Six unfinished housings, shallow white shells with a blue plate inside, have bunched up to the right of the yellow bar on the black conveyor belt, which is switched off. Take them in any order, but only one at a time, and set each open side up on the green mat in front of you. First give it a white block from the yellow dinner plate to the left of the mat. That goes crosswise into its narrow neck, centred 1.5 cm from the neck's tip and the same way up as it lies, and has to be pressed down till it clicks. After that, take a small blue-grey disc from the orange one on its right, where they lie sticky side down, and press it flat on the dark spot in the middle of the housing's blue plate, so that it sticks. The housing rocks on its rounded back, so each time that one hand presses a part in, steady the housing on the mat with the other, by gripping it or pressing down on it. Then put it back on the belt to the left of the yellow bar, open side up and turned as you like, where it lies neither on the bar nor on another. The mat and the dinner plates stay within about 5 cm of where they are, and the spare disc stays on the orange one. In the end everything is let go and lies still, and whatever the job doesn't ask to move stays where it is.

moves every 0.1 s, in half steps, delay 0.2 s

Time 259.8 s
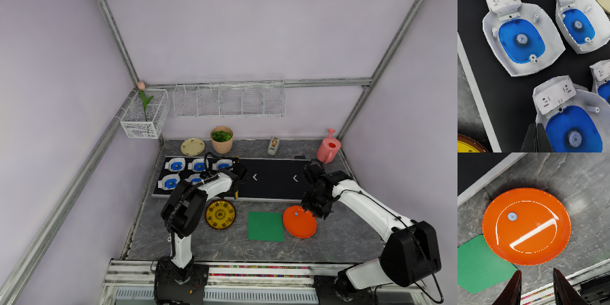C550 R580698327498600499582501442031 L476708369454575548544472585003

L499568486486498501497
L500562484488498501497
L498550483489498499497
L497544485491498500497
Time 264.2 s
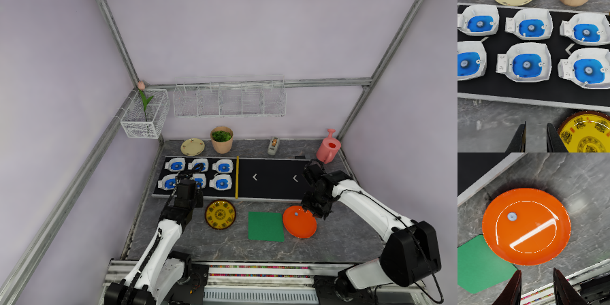C550 R580698327499600499582500442031 L456691350499568573600499503020

hold
hold
hold
hold
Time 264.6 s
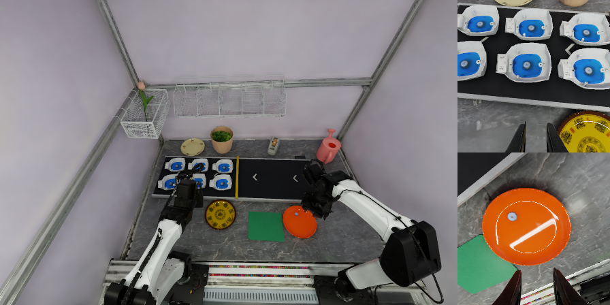C550 R580698327499600499582500442031 L456691350499568573600499503020

hold
hold
hold
hold
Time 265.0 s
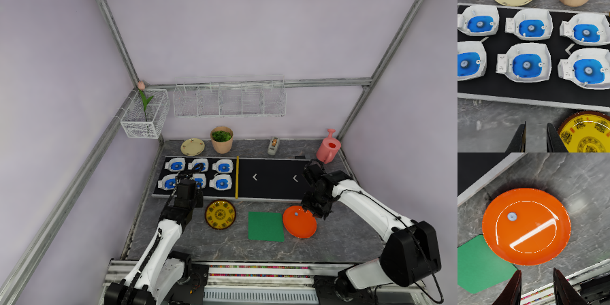C550 R580698327499600499582500442031 L456691350499568573600499503020

hold
hold
hold
hold
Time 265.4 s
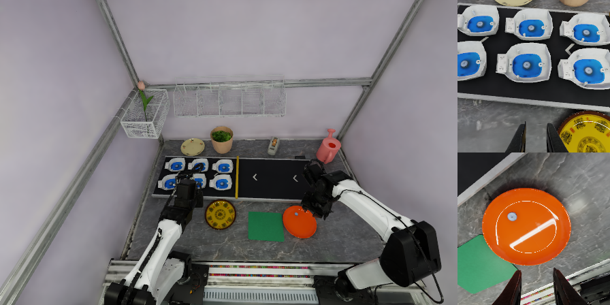C550 R580698327499600499582500442031 L456691350499568573600499503020

done
